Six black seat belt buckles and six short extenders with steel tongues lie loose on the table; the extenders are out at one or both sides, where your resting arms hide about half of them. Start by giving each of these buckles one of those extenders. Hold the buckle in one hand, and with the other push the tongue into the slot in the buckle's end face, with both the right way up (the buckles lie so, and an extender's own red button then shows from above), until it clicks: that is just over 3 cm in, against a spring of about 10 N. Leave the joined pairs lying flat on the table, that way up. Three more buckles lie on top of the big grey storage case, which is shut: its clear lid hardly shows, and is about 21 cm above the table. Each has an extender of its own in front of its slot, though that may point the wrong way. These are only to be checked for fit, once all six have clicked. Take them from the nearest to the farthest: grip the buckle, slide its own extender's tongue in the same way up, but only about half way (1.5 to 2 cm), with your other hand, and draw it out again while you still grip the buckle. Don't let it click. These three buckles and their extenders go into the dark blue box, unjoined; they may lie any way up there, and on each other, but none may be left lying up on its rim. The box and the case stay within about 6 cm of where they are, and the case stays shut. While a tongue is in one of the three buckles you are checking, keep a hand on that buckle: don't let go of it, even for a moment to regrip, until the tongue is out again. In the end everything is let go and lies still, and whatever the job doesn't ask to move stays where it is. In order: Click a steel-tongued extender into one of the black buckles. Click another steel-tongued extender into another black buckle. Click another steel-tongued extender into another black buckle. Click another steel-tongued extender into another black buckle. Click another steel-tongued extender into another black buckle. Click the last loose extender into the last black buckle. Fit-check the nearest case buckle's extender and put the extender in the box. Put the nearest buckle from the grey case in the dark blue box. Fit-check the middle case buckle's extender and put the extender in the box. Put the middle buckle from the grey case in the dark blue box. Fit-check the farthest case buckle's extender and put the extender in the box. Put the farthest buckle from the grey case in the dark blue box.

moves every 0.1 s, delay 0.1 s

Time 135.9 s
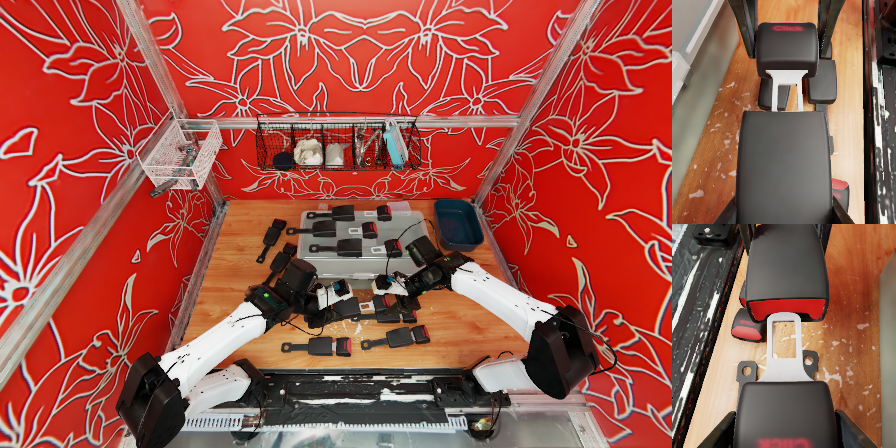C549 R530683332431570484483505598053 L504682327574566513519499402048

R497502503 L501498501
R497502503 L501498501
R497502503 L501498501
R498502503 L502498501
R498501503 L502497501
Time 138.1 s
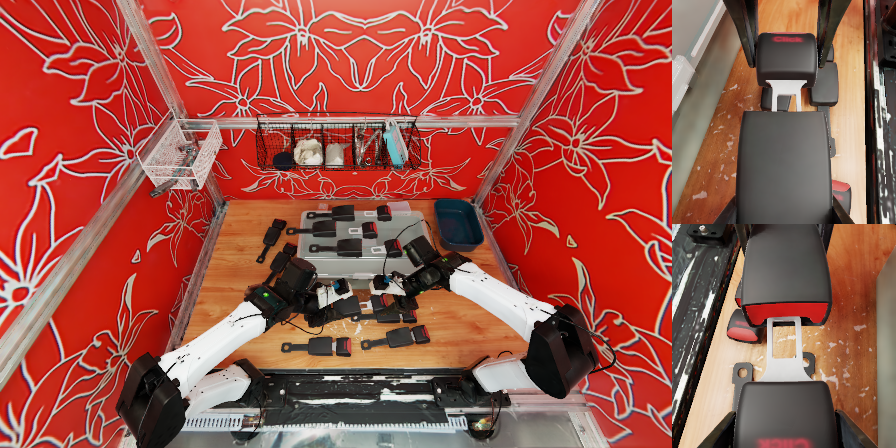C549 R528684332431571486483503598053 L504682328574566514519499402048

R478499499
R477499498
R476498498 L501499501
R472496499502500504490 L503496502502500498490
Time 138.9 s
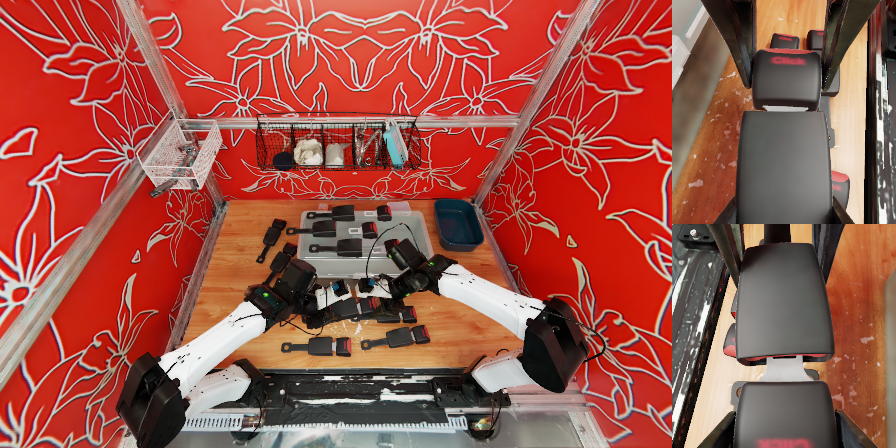C549 R521685331434574486485504599053 L502684327572568514521498402048

R489494499501498505490 L504494500502501497490
R489494499501498505490 L504495500502501497490
R497494501501498505490 L504494500502501497490
R504494502501498505490 L504494500501501497490
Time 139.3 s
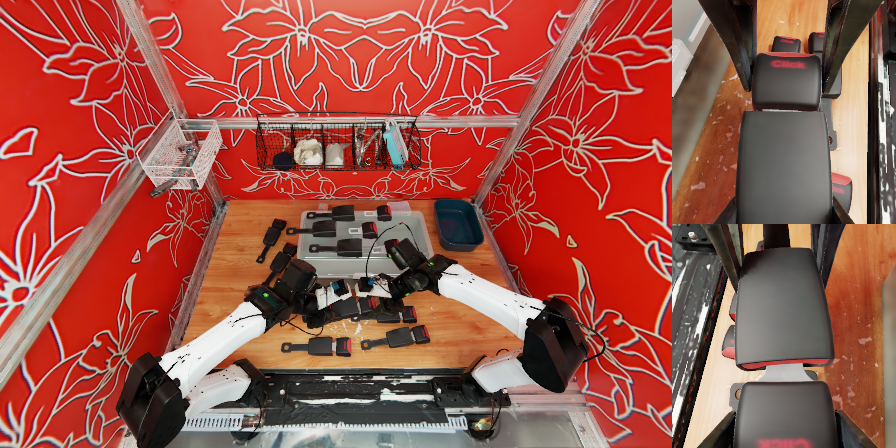C549 R521685331434574487485504599053 L502684328572568514521499402048

R508494502501497505490 L504494500501501497490
R511495502501497504490 L503495499
R509497500501498503490 L502497497
R508499498 L500499496
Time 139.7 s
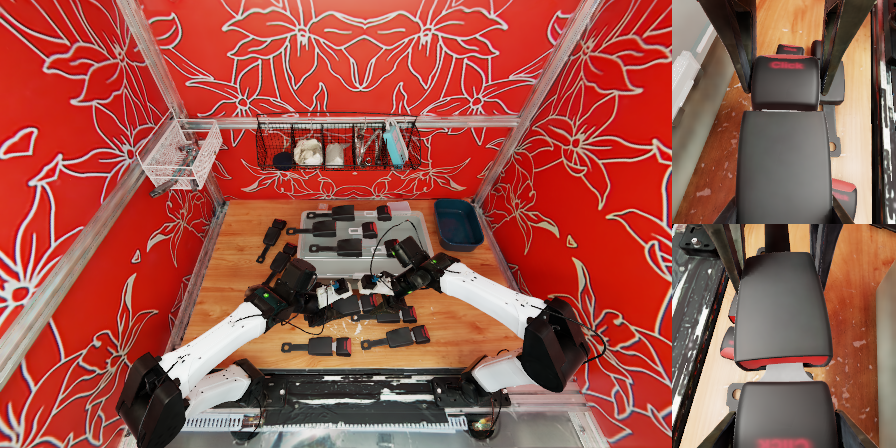C549 R522683333431571486484503599053 L504682329574565516521501402048

R507500497 L499500496
R507500497 L499501496
R506501497 L499501496
R506501498 L498501496
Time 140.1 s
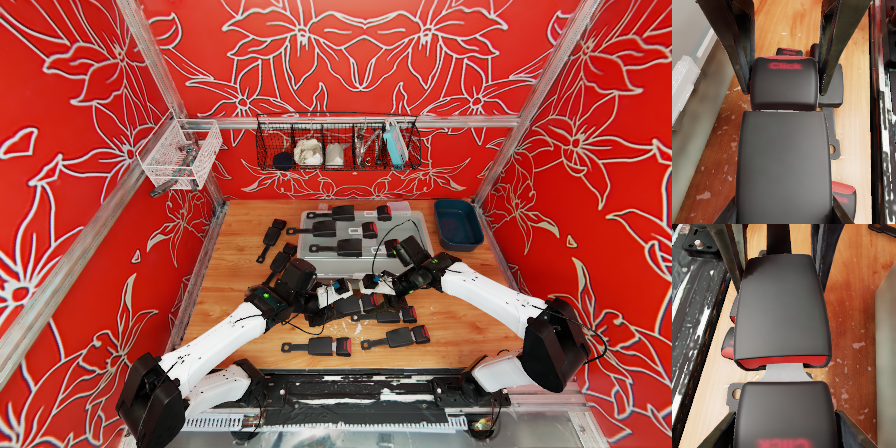C549 R523683333430570486483503598053 L504682328575565516520501402048

R505502497 L498502497
R505503498 L498503498
R504504499 L497504499
R503504500 L497504500
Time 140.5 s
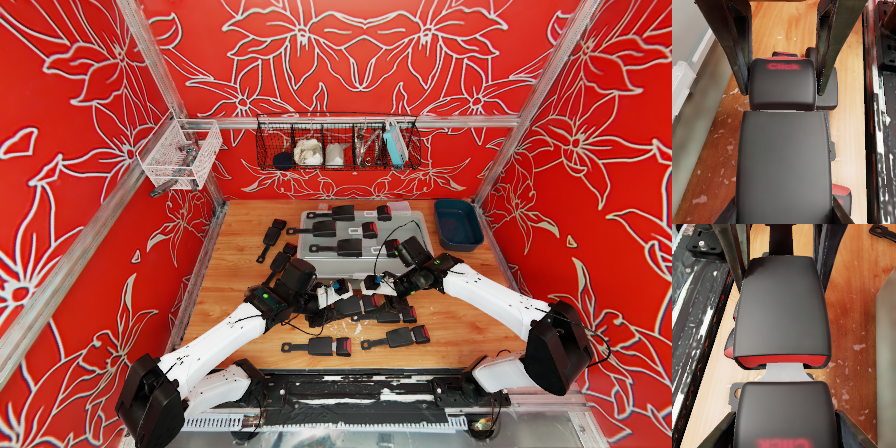C549 R523682332429569485482502598053 L504681328576564514519500402048

R503504500 L497504501
R503503500 L497503501
R502503501 L497503501
R502502501 L498502502
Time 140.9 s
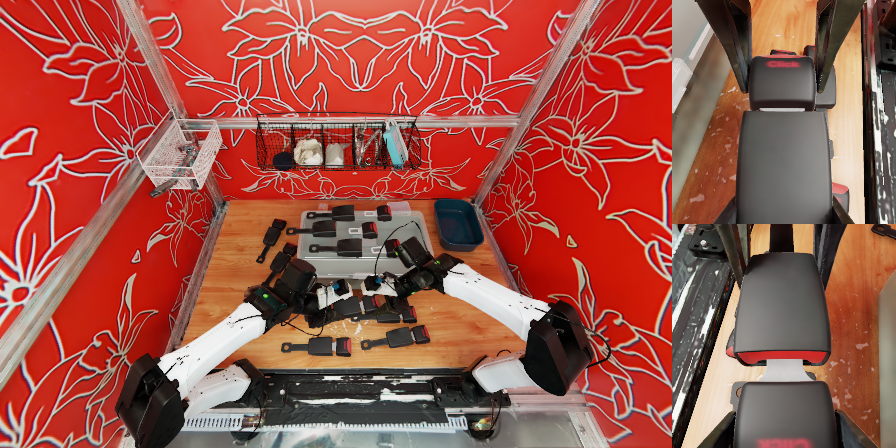C549 R523683332430569485482503598053 L504681327575564514519499402048

R502502501 L498502502
R502502501 L498502502
R502502501 L498502502
R502502501 L498502502
R501502501 L498502502
R501502501 L498502501
R501502501 L498502501
L498502501
L498502501
R501501500500500499522 L498502501
R501501500500500499522 L498502501
R501501500500500499520 L499502501
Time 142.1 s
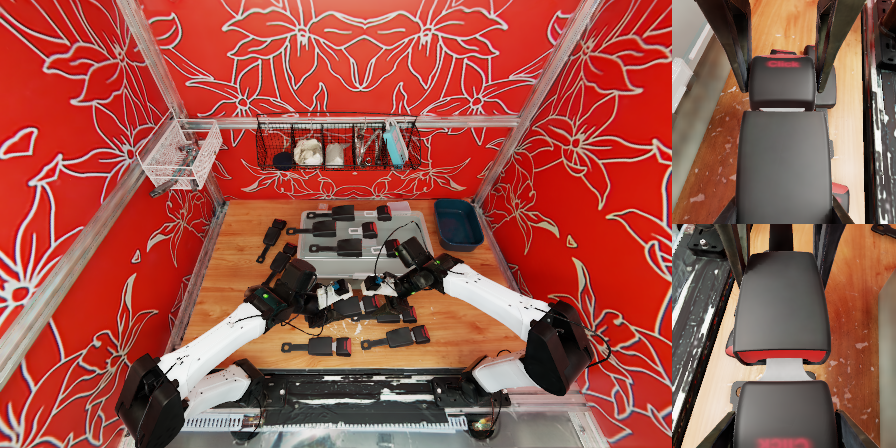C549 R524684332432572487483502599073 L504682327575565514519499402048

R497497498
R496496498499498503500 L501499502
R495496498499498503500 L501498502
R498493498499498503500 L501498501
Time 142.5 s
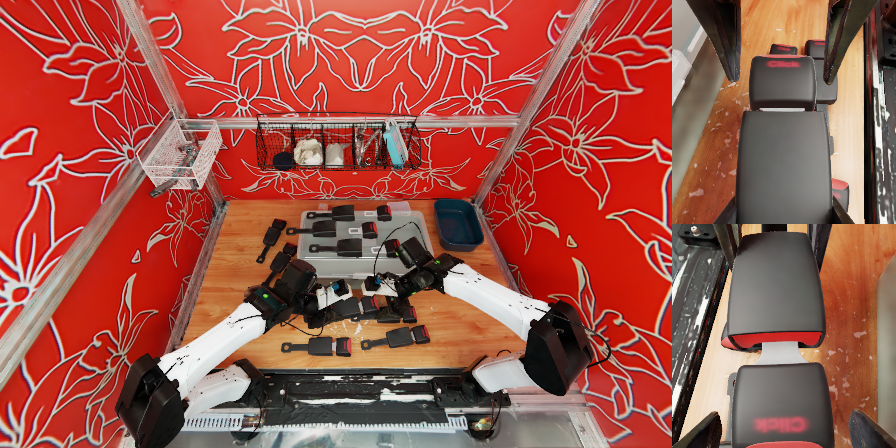C549 R525684332433573487484502599073 L503682327574566514519499402048

R502490499499498503500 L501498501
R506485500500499503500 L494503503
R508480502501499503500 L486508505501501500490
R510474502502498503500 L470519507501503500490
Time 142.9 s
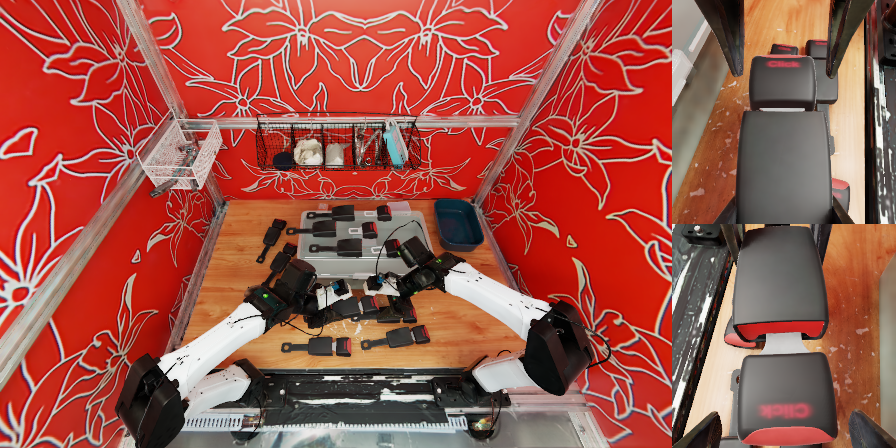C549 R527684333433573486484504599073 L502682329574566516521500402048

R512468502503498503500 L458530505500505500490
R513462502504497502500 L451540499498508501490
R512458501505497502500 L451543492496511501490
R511455500506497501500 L455541489496513499490
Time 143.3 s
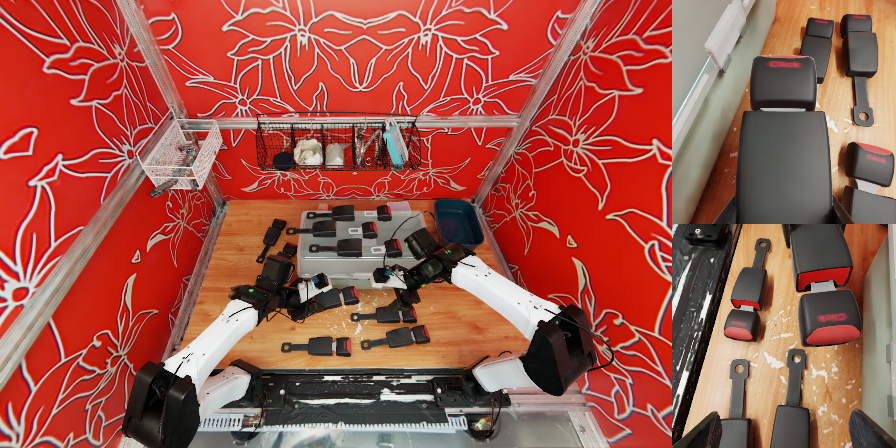C549 R531675336433573488484501599073 L486690337571567521526503403048

R511456499506497500500 L456540487496514497490
R512455502504500501500 L461539484496514496490
R513456506503503501500 L466537482496514495490
R513460509501505502500 L483533480497513493490
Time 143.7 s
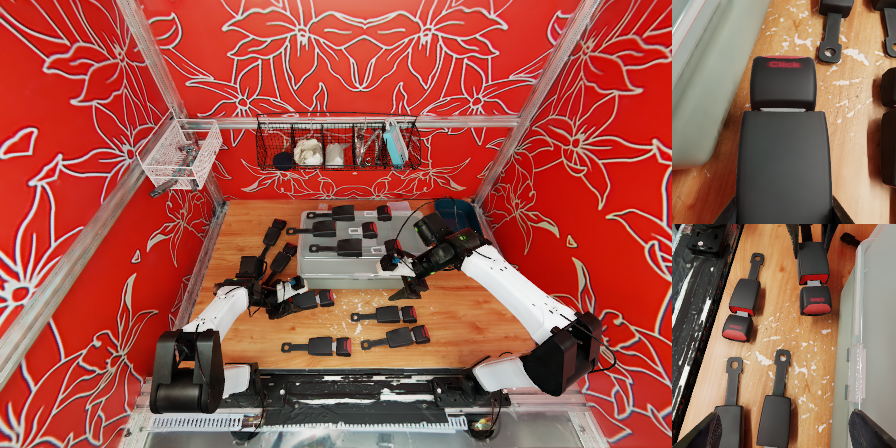C549 R533664338432573493484495599073 L470702340569570518523503403048

R512464511499506503500 L497528480497511492490
R511469514496507504500 L508519481498509491490
R510472517495507505500 L511514479496506491490
R510480520495505505500 L512508477494504491490
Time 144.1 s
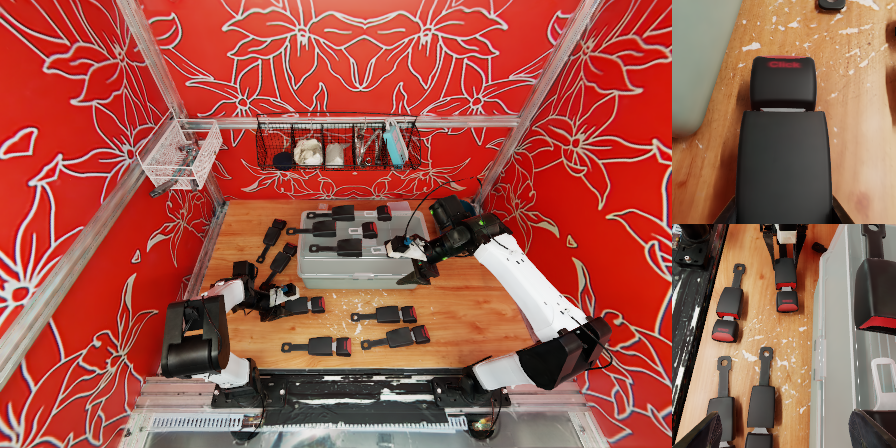C549 R538651346430571500493493600073 L464711342569571515514507401048

R509486523495504506500 L512504476492503491490
R509492525496502506500 L512503476491502491490
R508495527497500506500 L512503474490501491490
R508497527499499506500 L512503474489501491490
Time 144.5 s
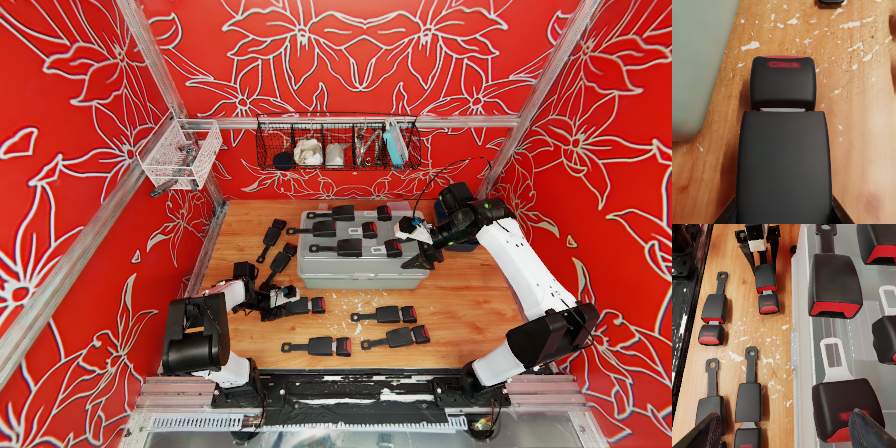C549 R542649356427569502500496600073 L464712342569570516513510401048

R507500527499498505500 L512503473489501491490
R505501522500497505500 L510507477489501492490
R504500518500497505500 L507510482491501494490
R502499512500497504500 L504509488494501496490
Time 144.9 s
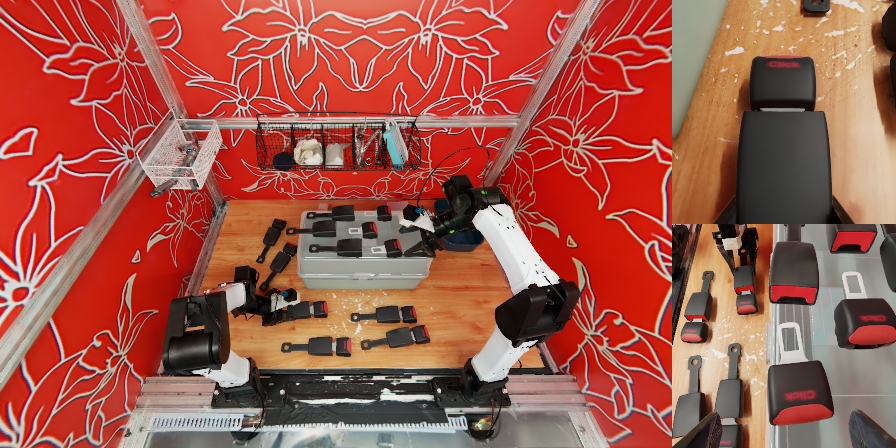C549 R546652365426567501499497600073 L466714338574567511512502401048

R501496510500498504500 L503508493497500498490
R499495505500498504500 L501504495499500499519
R498495501500498503500 L501503496498500499519
R498495498500499503500 L501501496498500499517
